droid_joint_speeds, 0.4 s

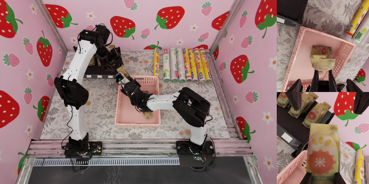R joints 58 109 61 30 38 -17, 361 67 160, 92 29 -25, 38 -80 46, 31. L joints -17 121 134 -88 21 -42, 398 120 234, 11 -42 -90, 36 -83 43, 63. Camera -167 -3 889, 51 1 -86, -1 -100 -1

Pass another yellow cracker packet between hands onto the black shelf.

[0.00, 0.00, 0.00, 0.00, 0.00, 0.00, 0.69, 0.00, 0.01, 0.02, -0.01, 0.00, 0.00, 0.32]
